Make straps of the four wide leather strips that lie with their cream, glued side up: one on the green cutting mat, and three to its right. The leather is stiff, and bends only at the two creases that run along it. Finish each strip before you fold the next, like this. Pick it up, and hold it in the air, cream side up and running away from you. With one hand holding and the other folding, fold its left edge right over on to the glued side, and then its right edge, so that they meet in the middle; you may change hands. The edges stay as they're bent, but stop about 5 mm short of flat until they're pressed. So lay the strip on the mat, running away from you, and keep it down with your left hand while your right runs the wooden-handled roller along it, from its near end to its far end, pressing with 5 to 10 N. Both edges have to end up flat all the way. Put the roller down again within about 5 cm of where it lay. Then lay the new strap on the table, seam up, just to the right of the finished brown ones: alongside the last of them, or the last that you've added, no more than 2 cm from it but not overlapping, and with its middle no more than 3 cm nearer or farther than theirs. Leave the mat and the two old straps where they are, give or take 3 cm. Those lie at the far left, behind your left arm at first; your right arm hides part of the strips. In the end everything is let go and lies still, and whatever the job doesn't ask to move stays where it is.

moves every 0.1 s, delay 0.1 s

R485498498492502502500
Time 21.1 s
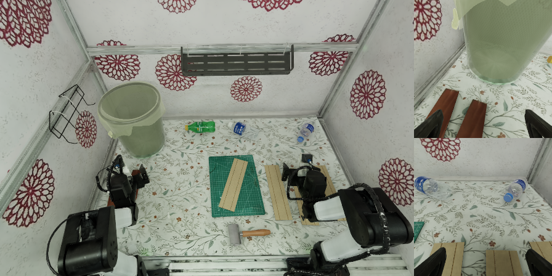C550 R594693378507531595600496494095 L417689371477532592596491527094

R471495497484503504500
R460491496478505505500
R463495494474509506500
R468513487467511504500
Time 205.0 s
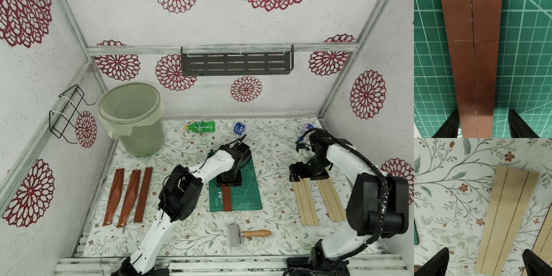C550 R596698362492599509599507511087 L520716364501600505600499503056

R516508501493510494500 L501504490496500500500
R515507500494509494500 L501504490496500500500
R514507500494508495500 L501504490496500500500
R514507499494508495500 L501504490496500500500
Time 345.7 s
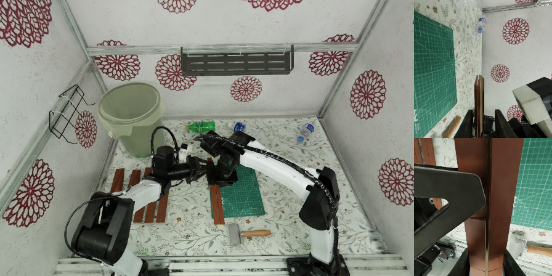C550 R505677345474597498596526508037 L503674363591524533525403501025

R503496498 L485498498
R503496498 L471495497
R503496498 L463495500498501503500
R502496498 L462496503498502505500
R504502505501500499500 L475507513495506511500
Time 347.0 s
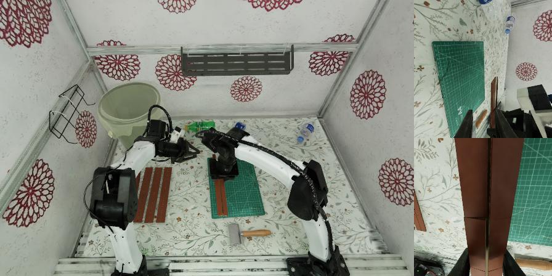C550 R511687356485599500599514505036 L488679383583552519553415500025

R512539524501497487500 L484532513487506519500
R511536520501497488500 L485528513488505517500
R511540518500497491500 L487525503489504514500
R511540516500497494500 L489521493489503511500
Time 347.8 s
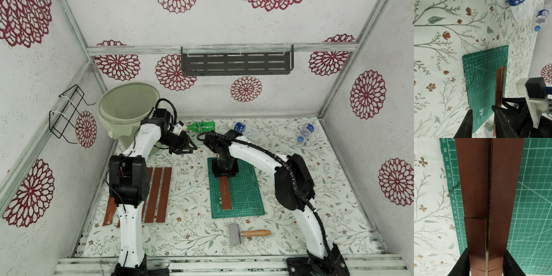C550 R515703368496600502600504506036 L484687392571570509570428501025

R504532501499498497500 L496510495494500503500
R503530501499498497500 L497510496495500503500
R504528501498498497500 L497509496495500502500
R504528501498498496500 L497508496496499502500
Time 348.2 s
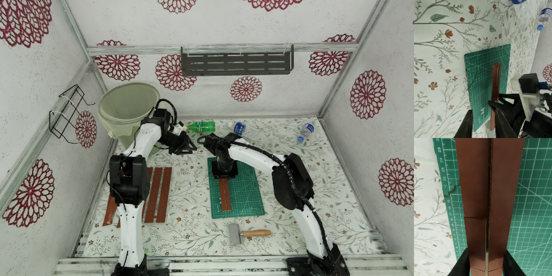C550 R515707368496600502600504506036 L483688392570571507571429502025

R505527500498498496500 L498505497497499501500
R506528498498498496500 L499502498
R506526497498498496500
R505524497498498496500
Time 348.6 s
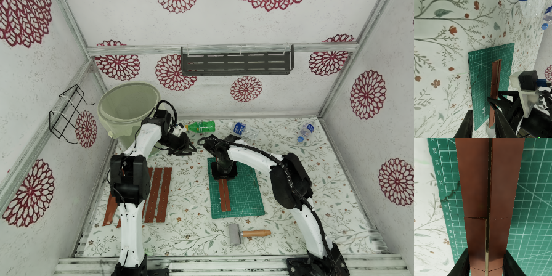C550 R515710369496600502600504506036 L483689391570572506572430503025

R505521498498498496500
R505520498498498496500
R506520497498498496500
R506519497498498496500
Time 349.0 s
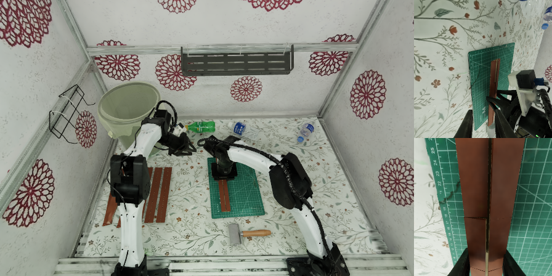C550 R515710369495600503600505506036 L483689391570572506572430503025

R506519497498498496500
R505516497498498496500
R504510498498499497500
R502503499
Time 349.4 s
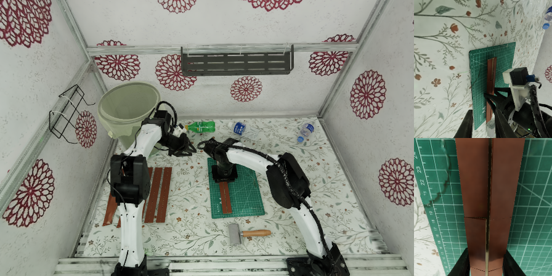C550 R516716368499600500600501508036 L483689391570572505572430504025

hold
R500498500
R500498500
R500498500
R500498500
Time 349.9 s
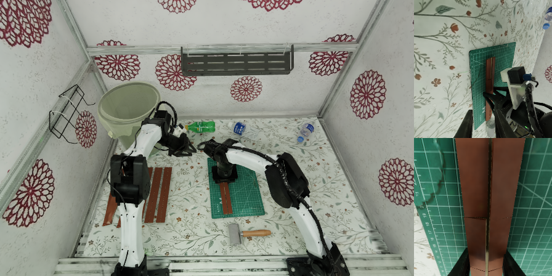C550 R517716368499600500600501508036 L483690391570572505572430504025

R499498500
R499498501
R499498501
hold
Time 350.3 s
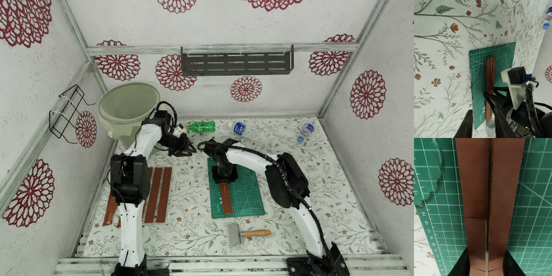C550 R517715368500600500600500508036 L483690391570572505572430504025

hold
hold
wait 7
R499500500500500501530 L500499501500501500475
R499500500501500501530 L500499500500501500475
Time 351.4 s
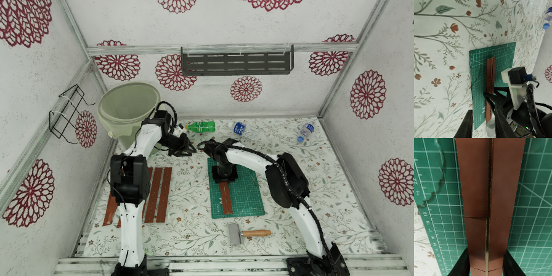C550 R517715368499600500600501508047 L483690391570572505572430504009

R499500500500500501518 L500498501501500500492
L500498502
L500498502
hold
R500490500
R500480499
R501470497502495503500
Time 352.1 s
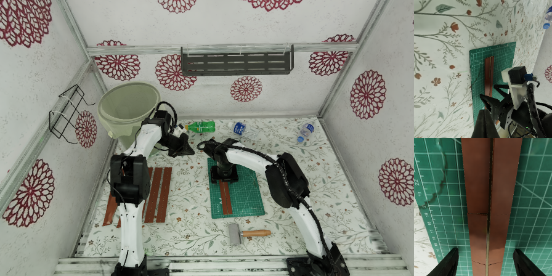C550 R517715368499600500600501508065 L483690390569572505572430505000

R501462495505490506500
R505459487508483509500
R506459482510479512500
R505466479512476514500
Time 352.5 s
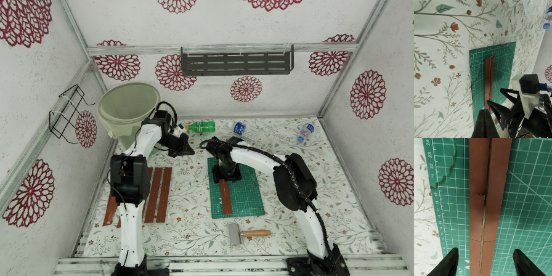C550 R519708365496600503599503517065 L483690390569572505572430505000

R502472479513475515500
R500479478514474516500 L514503504
R498481478514473517500 L528507508
R497483477514473517500 L539511511
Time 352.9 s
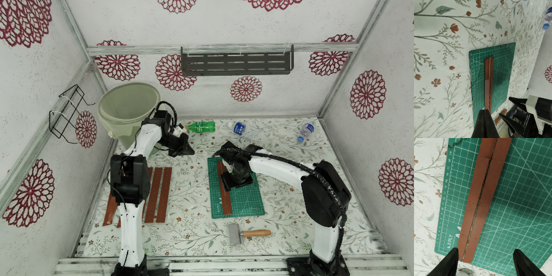C550 R525702355485598509592511538065 L484689391570572506571430504000

R496483478515472518500 L548517512
R496484477515472518500 L547526514
R497485476515472518500 L542535515496498501500
R496486475515472518500 L537540515495497502500
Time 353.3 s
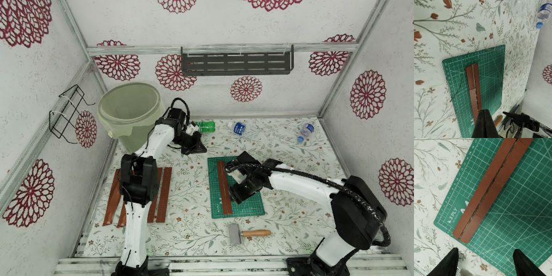C550 R529700345470594513579517560065 L498690393571570506570429500000

R497488475515472518500 L535542515496497502500
R497489475514473518500 L531546513497497502500
R498490476514473518500 L527550511498498501500
R498490475514473518500 L516543509498498501500
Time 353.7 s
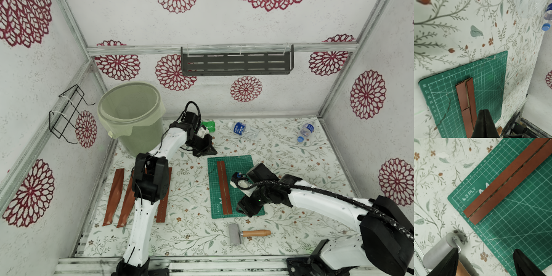C550 R532699335455588514559519578065 L509699396571571505571429502000

R499491474515472518500 L508535507498498502500
R499492472515472518500 L503525505498498502500
R499493471515471518500 L502519503499498502500
R499496471514471518500 L502518502
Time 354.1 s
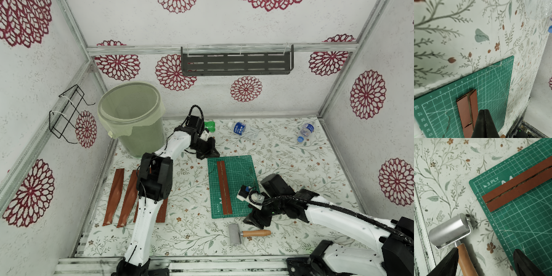C550 R536700326441580511538516591065 L512704398571570505570429502000

R499497471514471518500 L502519501498498502500
R499501472514471517500 L502519499497499502500
R499504472514471518500 L501520498496499502500
R495508479513475516500 L501519497496499502500
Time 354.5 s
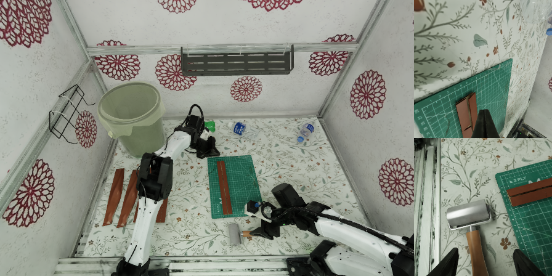C550 R539703317430572503513509599065 L512704399571570507570429502000

R491510486511480514500 L501516497497500502500
R488503494509485511500 L502508498
R487502499507490510500 L501502499
R487501501506494509500
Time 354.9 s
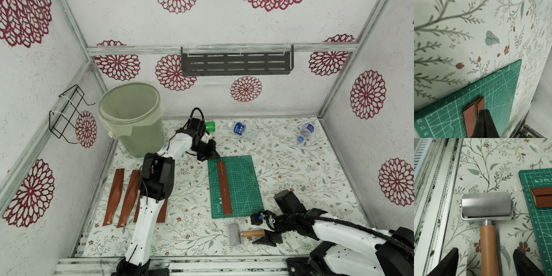C550 R539709312426567495497504600065 L512709398569572505572430504000

R488504499504495507500
R490501499503496506500
R489498500503496506500
R490499499503497506500
